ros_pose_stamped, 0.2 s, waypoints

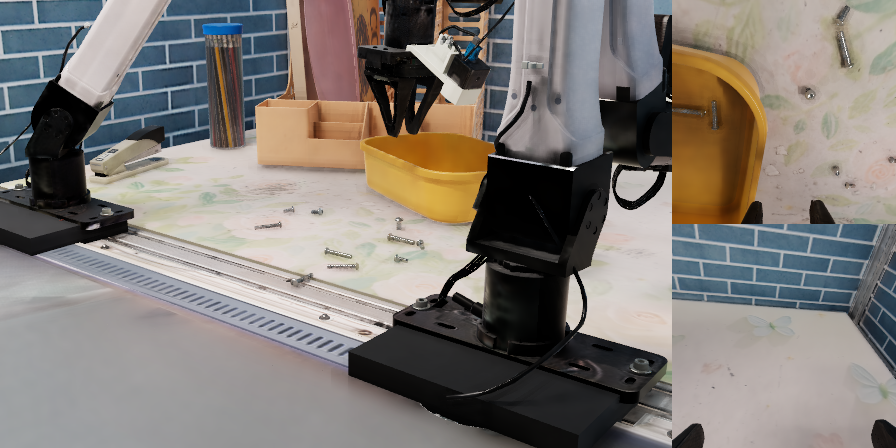R 367 -331 123, 98 -11 -18, -8 -99 15, 94. L 261 -13 119, -2 4 -100, -97 24 3, 24. Camera -539 -562 296, 74 60 -30, 63 -78 0
right_pose: {position: {x: 0.3669, y: -0.3308, z: 0.1228}, orientation: {x: 0.770, y: 0.017, z: 0.633, w: 0.083}}
right_gripper: {position: 0.0936}
left_pose: {position: {x: 0.2607, y: -0.0126, z: 0.1193}, orientation: {x: -0.614, y: 0.789, z: 0.025, w: 0.004}}
left_gripper: {position: 0.0238}

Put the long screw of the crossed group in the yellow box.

right_pose: {position: {x: 0.3669, y: -0.3309, z: 0.1230}, orientation: {x: 0.769, y: 0.017, z: 0.633, w: 0.083}}
left_pose: {position: {x: 0.2267, y: -0.0220, z: 0.1363}, orientation: {x: -0.656, y: 0.755, z: 0.000, w: 0.000}}
left_gripper: {position: 0.0250}
